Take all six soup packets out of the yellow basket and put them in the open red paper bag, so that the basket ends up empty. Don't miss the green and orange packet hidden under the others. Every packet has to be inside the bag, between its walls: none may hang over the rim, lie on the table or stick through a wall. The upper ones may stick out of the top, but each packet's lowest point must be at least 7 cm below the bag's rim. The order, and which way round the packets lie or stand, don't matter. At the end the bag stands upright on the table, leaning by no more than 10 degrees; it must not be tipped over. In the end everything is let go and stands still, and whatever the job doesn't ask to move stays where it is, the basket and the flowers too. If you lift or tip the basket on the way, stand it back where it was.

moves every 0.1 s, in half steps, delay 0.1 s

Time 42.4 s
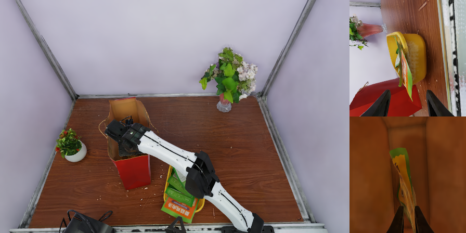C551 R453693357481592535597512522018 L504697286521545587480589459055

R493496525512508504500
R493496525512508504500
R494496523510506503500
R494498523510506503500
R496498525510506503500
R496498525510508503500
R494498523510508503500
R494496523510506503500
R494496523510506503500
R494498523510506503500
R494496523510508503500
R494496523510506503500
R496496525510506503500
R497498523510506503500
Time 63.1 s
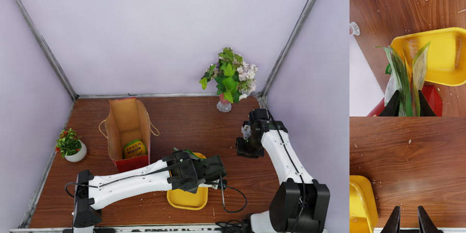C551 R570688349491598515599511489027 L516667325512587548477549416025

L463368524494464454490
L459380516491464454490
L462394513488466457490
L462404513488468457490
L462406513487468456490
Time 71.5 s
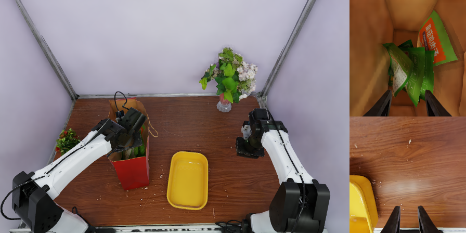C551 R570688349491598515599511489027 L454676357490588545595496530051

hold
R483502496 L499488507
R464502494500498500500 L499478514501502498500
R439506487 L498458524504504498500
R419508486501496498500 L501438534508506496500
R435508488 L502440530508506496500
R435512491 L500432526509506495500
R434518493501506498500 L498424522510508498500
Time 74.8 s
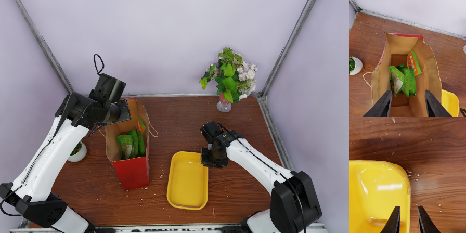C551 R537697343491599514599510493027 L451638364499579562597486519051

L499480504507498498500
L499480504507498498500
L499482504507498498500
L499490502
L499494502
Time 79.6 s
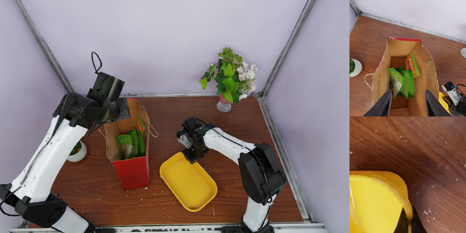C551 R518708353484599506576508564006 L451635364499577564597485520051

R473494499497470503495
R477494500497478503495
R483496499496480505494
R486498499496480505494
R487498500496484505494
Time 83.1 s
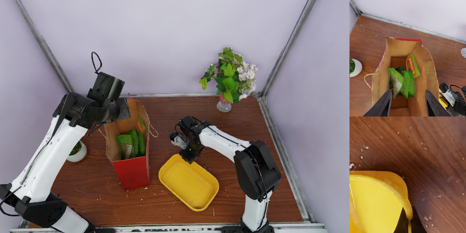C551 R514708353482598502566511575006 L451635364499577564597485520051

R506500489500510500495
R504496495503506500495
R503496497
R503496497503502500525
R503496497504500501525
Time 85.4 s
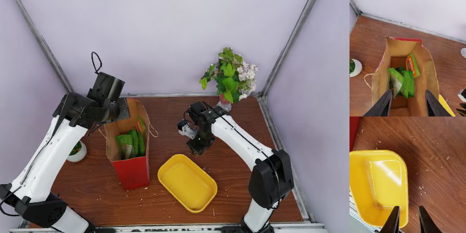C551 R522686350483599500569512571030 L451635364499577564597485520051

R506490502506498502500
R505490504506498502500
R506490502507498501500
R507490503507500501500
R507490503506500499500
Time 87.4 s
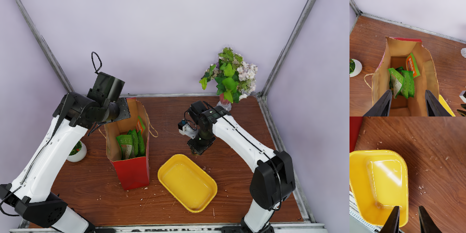C551 R522685350482598502569511572030 L451635364499577564597485520051

R503500503
hold
hold
hold
hold
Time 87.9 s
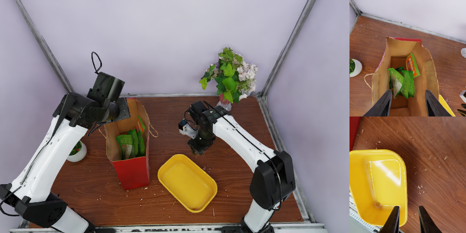C551 R523685351483599502569510572030 L451635364499577564597485520051

hold
hold
hold
hold
hold
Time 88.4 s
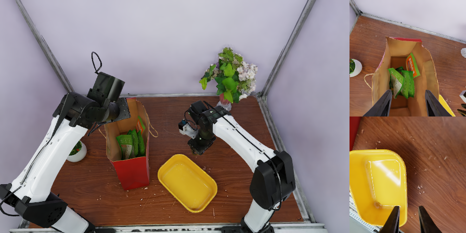C551 R523685351483599502569510572030 L451635364499577564597485520051

hold
hold
hold
hold
hold
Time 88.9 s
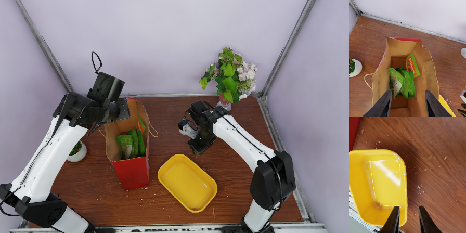C551 R523684351483599502569510572030 L451635364499577564597485520051

done
